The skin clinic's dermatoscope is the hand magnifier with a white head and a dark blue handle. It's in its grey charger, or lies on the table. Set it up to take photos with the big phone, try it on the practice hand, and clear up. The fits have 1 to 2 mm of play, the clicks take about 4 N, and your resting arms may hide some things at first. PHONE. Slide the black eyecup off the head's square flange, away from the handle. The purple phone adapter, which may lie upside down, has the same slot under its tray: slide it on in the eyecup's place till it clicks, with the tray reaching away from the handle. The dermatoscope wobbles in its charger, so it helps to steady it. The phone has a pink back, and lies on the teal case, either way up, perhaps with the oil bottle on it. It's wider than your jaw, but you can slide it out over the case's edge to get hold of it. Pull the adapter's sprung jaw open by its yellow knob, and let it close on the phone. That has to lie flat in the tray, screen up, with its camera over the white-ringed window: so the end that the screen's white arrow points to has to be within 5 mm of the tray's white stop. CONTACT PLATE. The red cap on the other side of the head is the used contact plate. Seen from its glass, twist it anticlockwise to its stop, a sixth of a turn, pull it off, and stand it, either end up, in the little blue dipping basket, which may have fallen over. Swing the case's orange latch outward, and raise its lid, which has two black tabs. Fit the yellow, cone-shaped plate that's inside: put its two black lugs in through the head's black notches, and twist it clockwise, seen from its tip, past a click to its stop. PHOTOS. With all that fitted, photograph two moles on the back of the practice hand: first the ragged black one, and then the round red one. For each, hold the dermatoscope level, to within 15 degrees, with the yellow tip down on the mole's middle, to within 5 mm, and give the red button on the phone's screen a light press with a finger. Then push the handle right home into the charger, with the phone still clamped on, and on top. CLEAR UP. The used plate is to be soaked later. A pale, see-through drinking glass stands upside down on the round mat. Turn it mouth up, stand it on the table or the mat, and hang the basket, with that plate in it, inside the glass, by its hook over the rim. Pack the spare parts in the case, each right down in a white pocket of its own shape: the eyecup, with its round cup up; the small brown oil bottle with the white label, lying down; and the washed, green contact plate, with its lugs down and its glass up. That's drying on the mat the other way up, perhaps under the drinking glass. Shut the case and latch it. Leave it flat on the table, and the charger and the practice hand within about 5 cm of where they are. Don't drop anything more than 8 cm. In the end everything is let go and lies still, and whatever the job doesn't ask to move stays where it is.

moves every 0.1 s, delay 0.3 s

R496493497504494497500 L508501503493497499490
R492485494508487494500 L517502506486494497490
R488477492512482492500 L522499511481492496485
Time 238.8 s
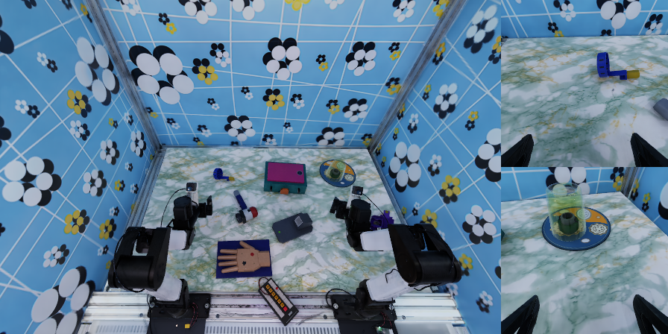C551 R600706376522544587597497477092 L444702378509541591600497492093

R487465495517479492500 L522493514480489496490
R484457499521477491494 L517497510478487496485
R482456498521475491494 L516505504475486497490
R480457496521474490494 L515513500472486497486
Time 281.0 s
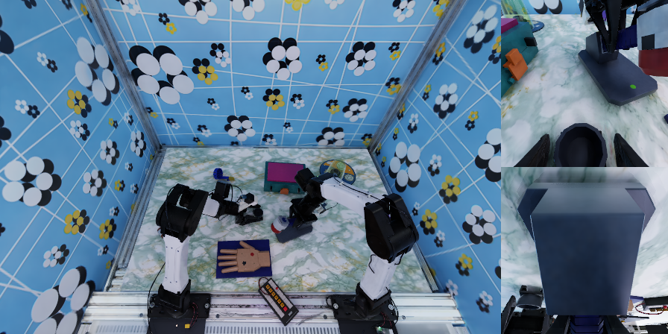C551 R539709350463592485538500408025 L508714365594534498499498400061

R502501500
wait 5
R502501500500500499522 L487491500
R502501500500500499522 L475483500
R501500500500500499520 L465475500
R497497501 L468470502505499506500
R496495501 L476468503510499511500
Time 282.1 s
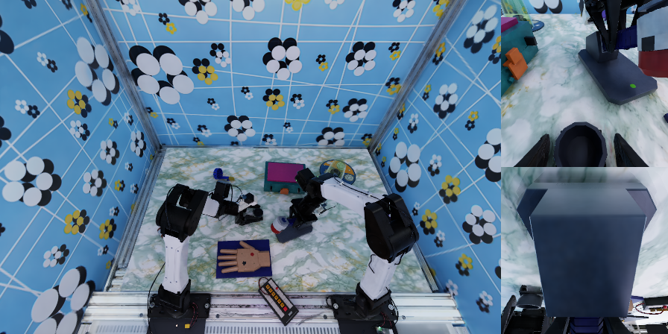C551 R540710350464592484538500408036 L507715365594535498499497400061

R502481504503500495500 L483474505512498516500
R508468506505500489500 L483482509511497519500
R511463507506500487500 L485489510509496518500
R513458502505503486500 L484492512508496517500
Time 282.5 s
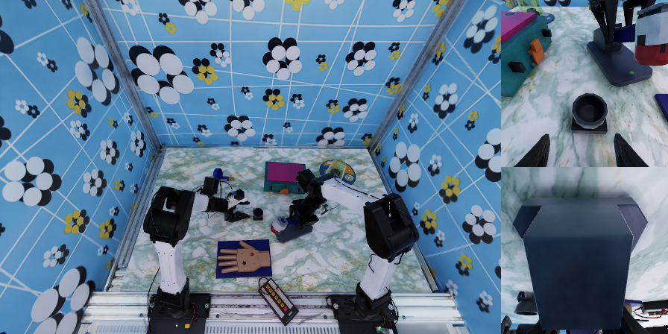C551 R541711350465592484538499408046 L497710367591541504504500400061

R516454496502507487500 L484491513508496517500
R517447496502510487500 L483488516509496518500
R513457495502508491500 L487486513508498513500
R523465492501510490508 L487485515508498513505
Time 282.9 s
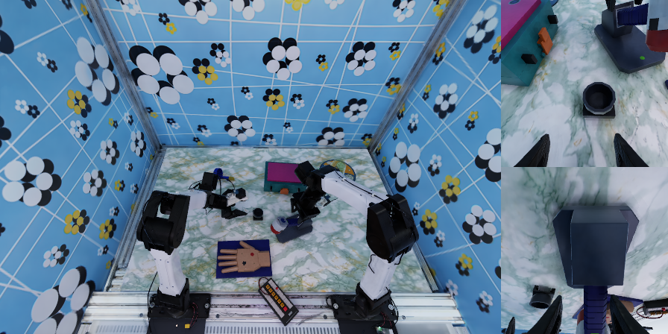C551 R544703355475596490538500407046 L493709369583555510507508401061

R533472488500512489508 L485487516508498515505
R540470491501515489505 L484486519509497516500
R546474494503515490505 L483486521510497517500
R550481494503515490500 L482487521509497518500
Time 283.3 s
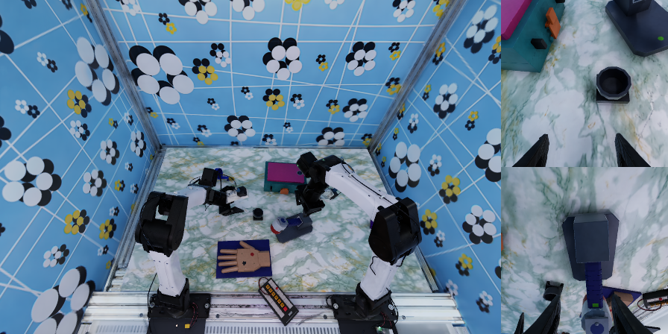C551 R548692355484598493530498405051 L489709373574566516509514401064

R552490492503514490500 L481486522509497518500
R539496490501510492500 L485487517507498514500
R538500491501509492500 L485490516506498514500
R538502493502508493500 L484492516505498516500
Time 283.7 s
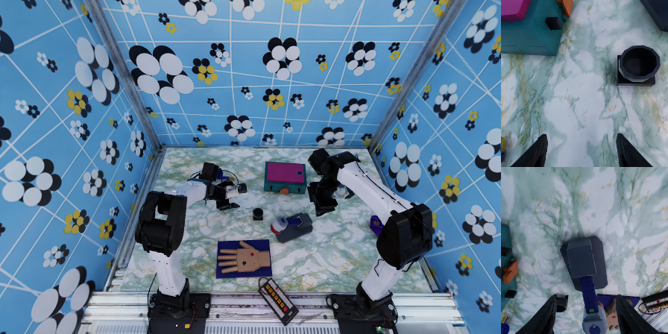C551 R561687355492600497517498401058 L484708379562575523510522403065

R544505493503509492500 L483492520506498517500
R536501497504507494500 L487494516505499514500
R535501499505506494500 L486498515503499515500
R537503500505506493500 L484498516503499516500
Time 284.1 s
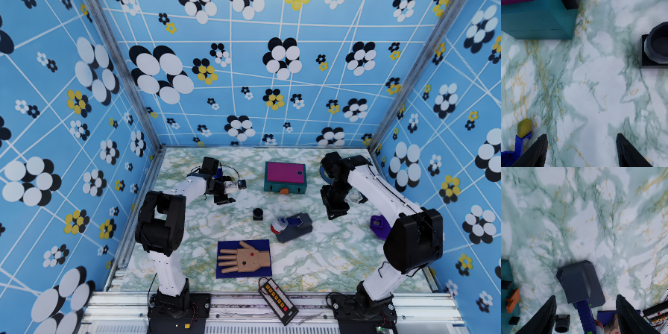C551 R573690353499600495506495400058 L480706385551581530509530405065

R543507499504507492500 L483496521504498518500
R535504500504506493500 L486494516504499514500
R535503502505505493500 L485494516503499515500
R537504502505506493500 L484495517503499516500
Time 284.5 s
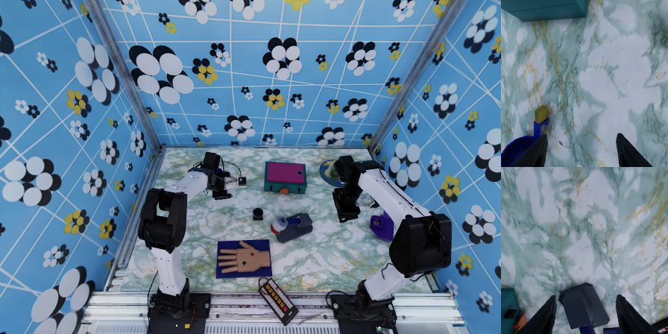C551 R584693351504600496497496400058 L476706391539586534507534406065

R543506501505507492500 L483494522504498518500
R536503501505506492500 L486494516503499515500
R535502503505506491500 L485494516503499516500
R538501505505507490500 L483492517502499517500
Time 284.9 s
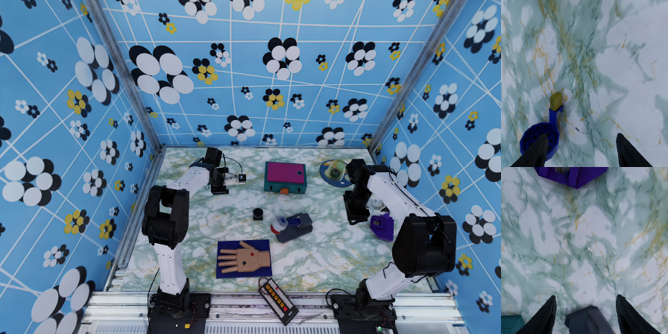C551 R596697351508600496489497401058 L472706397526589538504538408065

R542503505505508490500 L482491520503498518500
R538503503504508491500 L484492516502499515500
R532503504503507491500 L485493511502499514500
R526502505502506492500 L487493509501499513500
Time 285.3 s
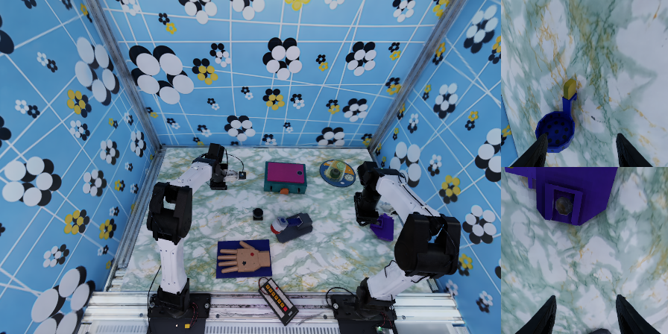C551 R607699352514599498481500402058 L468705403513590541500541409065

R525502505501506492500 L488492510501499512500
R524501504501506493500 L490491510501499510500
R520499505501505493500 L491491508501500509500
R517497505502504494500 L492492505501500508500
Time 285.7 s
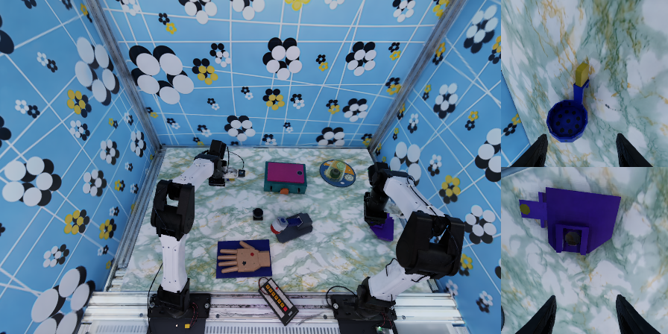C551 R616700353520598499473504404058 L464705407502590543497543410065

R516496506502504494500 L493493504501500507500
R516495506502504494500 L494493505501500507500
R516495506502505494500 L495492506501500507500
R515496506503505494500 L495492506501500506500
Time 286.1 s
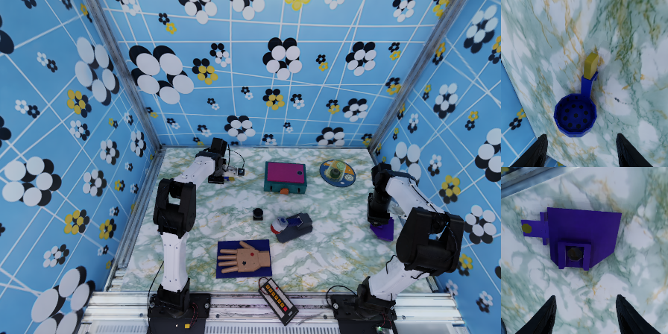C551 R620702353523597497470504405058 L462704409496590544495543410065

R512495505503504495500 L497492504501500505500
R510495505502503496500 L498492502500500504500
R507495504502502496500 L498493502500500503500
R507495504502502497500 L499493502500501503500
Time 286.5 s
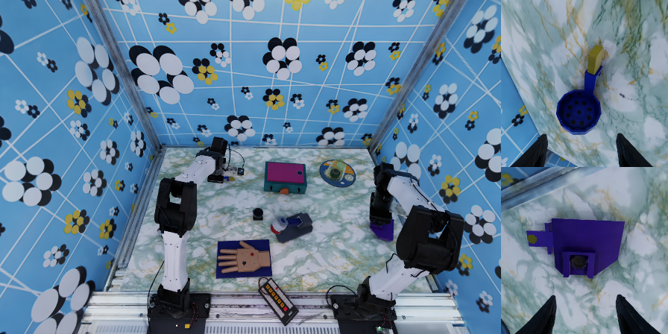C551 R623702353526597497467505406058 L460704410493589544493544410065

R506495503502502497500 L499493501
R506495503502502497500 L499493501
R505495503501502497500 L500494501
R504496503501501498500 L500496500
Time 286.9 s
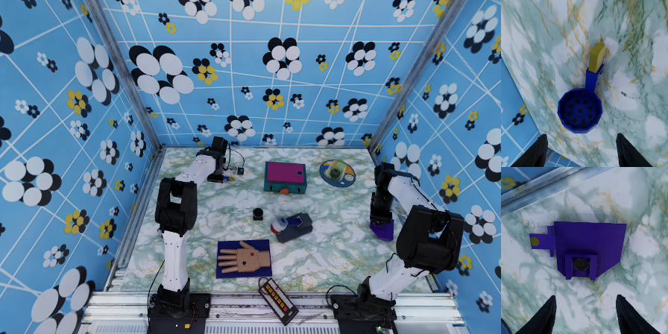C551 R624702353526596497467506406058 L460704411492590544493543410065

R502497501
hold
hold
hold
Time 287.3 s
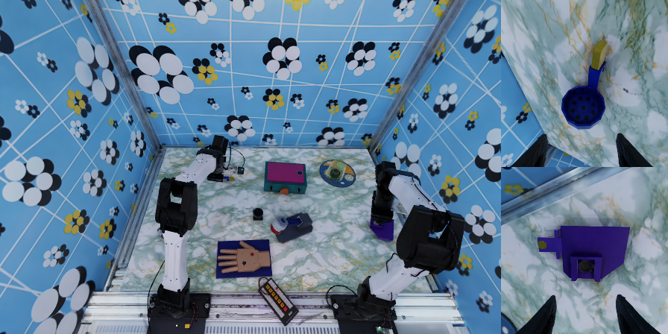C551 R625701355529596498466508406058 L460702411490589544491543410065

hold
R502511499498502498500 L500508506502500499500
R504521499497503495500 L500516510502501497500
R504521499497502495500 L500517510502501497500
R503523499496502495500 L501520510502501497500
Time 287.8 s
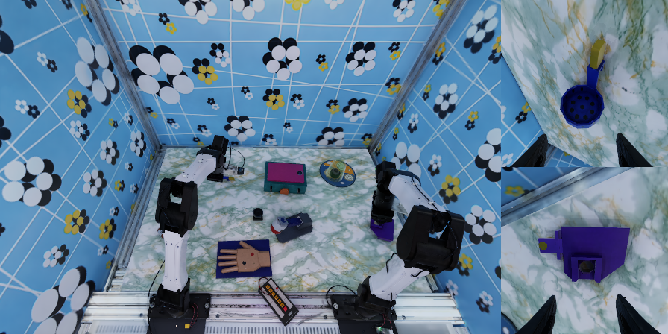C551 R626701355529596498466508407058 L460702411490589544491543410065

R504520500497502496500 L501519509502501497500
R503520501498502496500 L500519509502501497500
R501516499498501497500 L500517506501501497500
R500514498 L499517504500500497500
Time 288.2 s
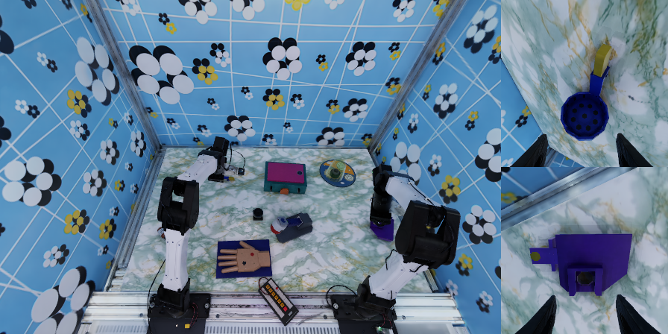C551 R628706354533594494462507408058 L461706413490589545490544411065

R500512499 L498516504500500497500
R500513498 L498516504
R500514497 L497516504
R501514497 L497515505
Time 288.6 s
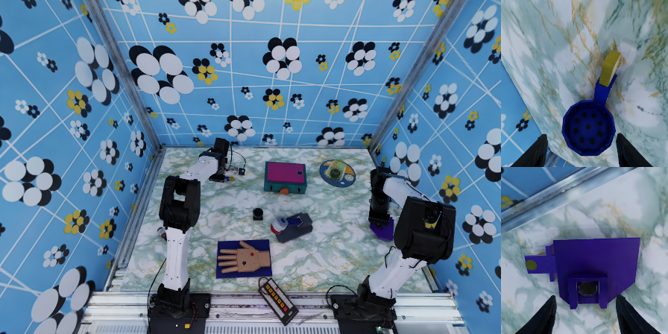C551 R629710355535593492461507408058 L461708415491588547490546412065

R501513497 L498514505
R501511497 L499511504
R500508496 L499508504
R500506496 L499505503501500497500
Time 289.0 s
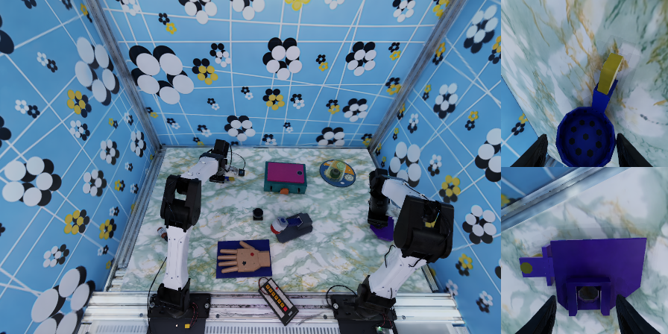C551 R630712355536593492461507408058 L461712416491588546490545411065

R499506496 L499504503501500497500
R499506495 L499504503
R499506495498498500500 L499504503
R499505496 L499504502
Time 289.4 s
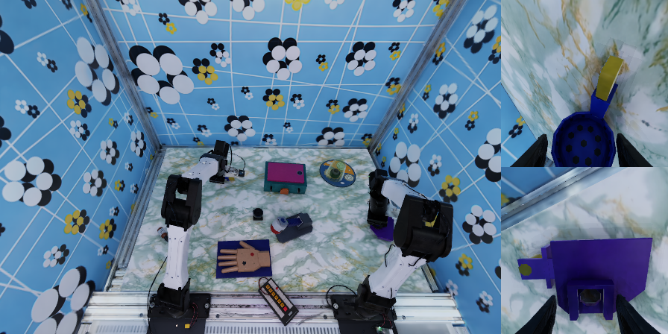C551 R630713355536593493461508408058 L461713416491588546490545411065

R500503498499499500494 L500504500500500498494
R500501500499499500494 L501503499499501499494
R500500500500499500488 L501504498499501500488
R500500500500500500488 L500504497499500500488
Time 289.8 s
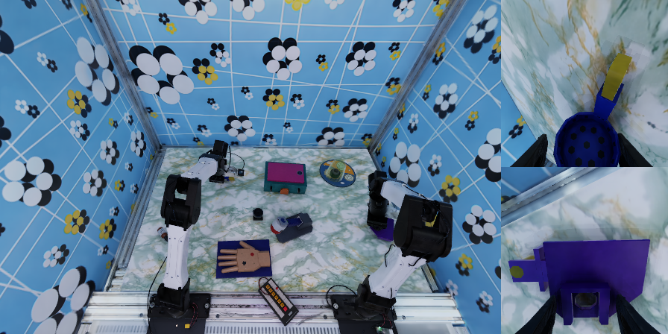C551 R630715354536593492462507408057 L460713418492588547491546412064

R500499500500500500488 L499503498499500501488
R500499499500500500488 L499503497499500501488
R500499499500500500494 L499503496498500501494
R500499499500500500494 L499503497498500501494
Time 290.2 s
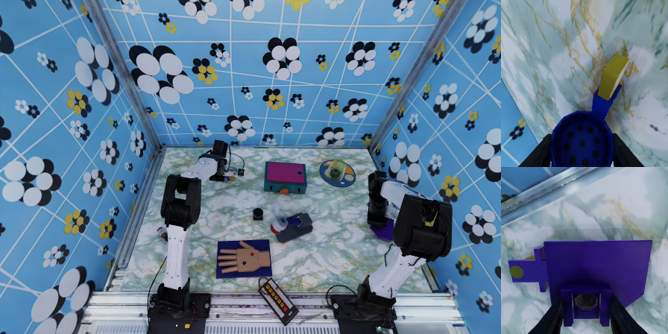C551 R630715354536593492462506408044 L461713418494588547491547412056

R500499500500500500494 L499503496498500501494
R500499500500500500504 L499502497498500501504
L499503497
L499503497
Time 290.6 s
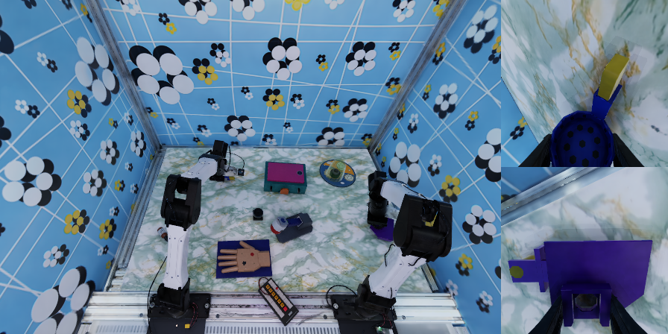C551 R630715354536593492462506408044 L461713418494588547491547412055

L499502497
L499502497
L499503497
L500502497
L500502497
L500502497
L500502497
L500502497
L500502498
L500502498
L500502498
L500502499
L500502499
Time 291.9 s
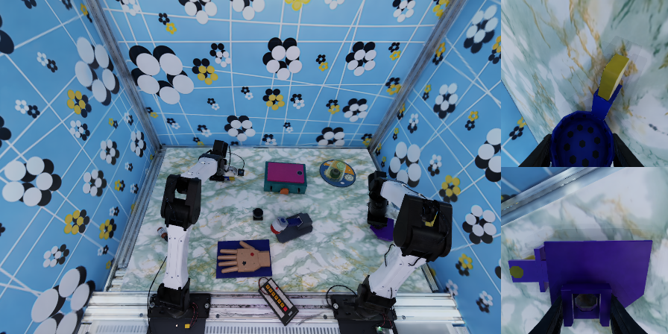C551 R630715354536593492462506408044 L461713418494588547491546412056

L500502499
L500502499
L499502499
L499502499
L500502499
hold
R500489500 L500493499
R500479500 L500484499
R500469500 L500474500
R500463502 L500467502
R492468500504492500500 L494468504507495492500
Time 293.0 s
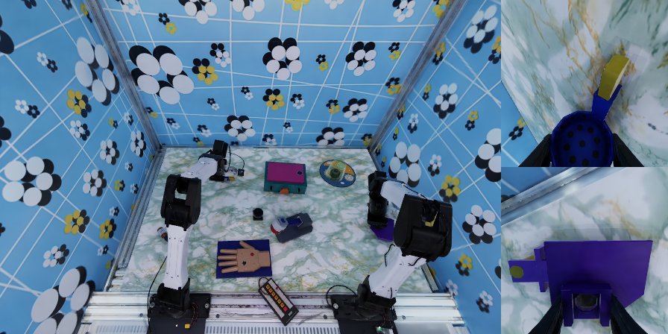C551 R630715354536593491462506408044 L460713418493588547491546412056

R484475498504485500500 L488469506512490485500
R476482496505478501500 L482471506516485479500
R471486498505474501500 L477472504517482477500
R469488502507472502500 L478473506518481475500
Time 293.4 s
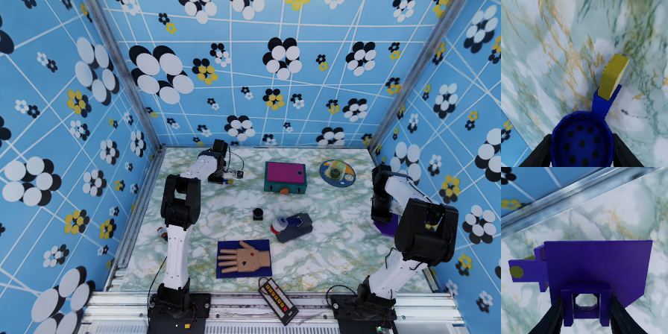C551 R630705354536593494465507407044 L459713413492592538492537408056

R470488506508471502500 L481473508518481475500
R469488508509471502500 L481474508518481475500
R468487510510471501500 L480475507517481475500
R467487510510471501500 L478475506517481476500
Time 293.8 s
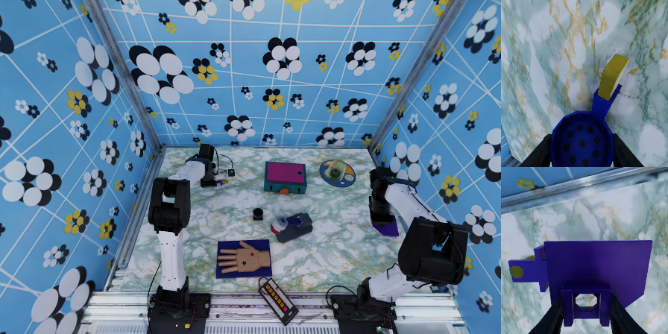C551 R622699350537593504487509401044 L451713408502591542514542410056

R467487510510471501500 L477476505517481476500
R467487510511471501500 L476476504516481477500
R466487510511471500500 L475477503516481477500
R464486509511471500500 L474478503516480478500
